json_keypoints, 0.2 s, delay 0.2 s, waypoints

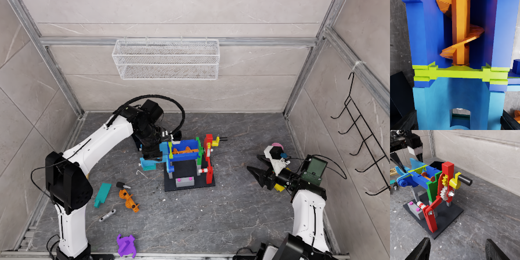R 287 -287 217, 65 72 -25, 74 -67 0, 60. L 374 72 168, 14 -21 -97, -98 -14 -11, 77. Camera -115 -77 873, 65 1 -76, 1 -100 0
{"right": {"points": [208.7, -372.7, 246.7, 257.5, -259.7, 217.3, 316.5, -313.5, 217.0]}, "left": {"points": [357.7, 98.1, 283.8, 326.2, 65.7, 162.4, 422.1, 79.2, 173.0]}}

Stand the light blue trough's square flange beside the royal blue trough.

{"right": {"points": [208.9, -372.4, 246.0, 257.6, -259.3, 216.8, 316.9, -313.3, 216.8]}, "left": {"points": [356.5, 96.5, 282.9, 342.4, 66.9, 163.4, 403.4, 75.7, 170.1]}}
